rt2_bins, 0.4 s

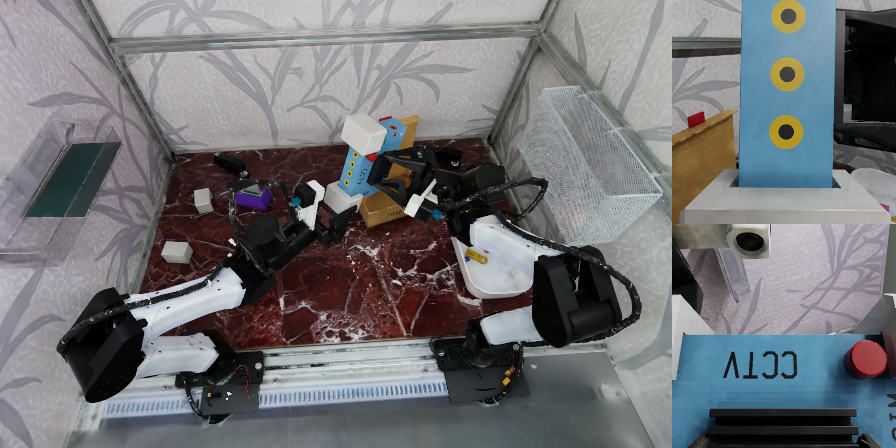R 274 -84 363, 16 96 23, 17 -26 95, 64. L 249 4 305, 61 -78 12, -79 -62 0, 66. Camera -199 32 872, 57 -2 -82, -6 -100 -2

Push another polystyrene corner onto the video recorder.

0 137 120 137 135 122 113 194 128 130 117 136 135 130 171
